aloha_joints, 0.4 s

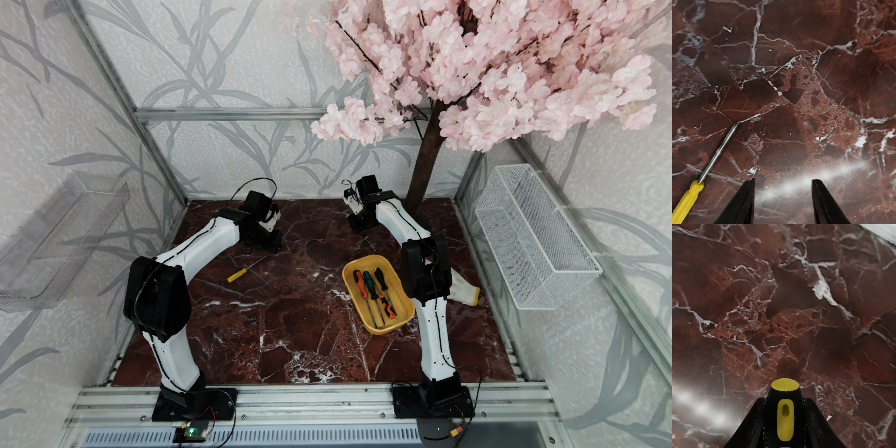R joints 16 131 115 -48 -7 -14, 525 -135 91, 38 24 -89, 52 -85 -1, 25. L joints -20 108 89 -48 3 -7, 419 141 121, 34 -19 -92, -25 -96 10, 41. Camera -125 -58 884, 64 0 -77, -1 -100 0
[-0.353, 1.883, 1.552, -0.837, 0.055, -0.127, 0.43, 0.272, 2.285, 2.002, -0.833, -0.123, -0.237, 0.27]

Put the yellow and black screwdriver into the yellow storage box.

[-0.056, 1.877, 1.524, -1.100, 0.090, 0.692, 0.48, 0.281, 1.687, 1.280, -0.664, -0.068, -0.125, 0.00]
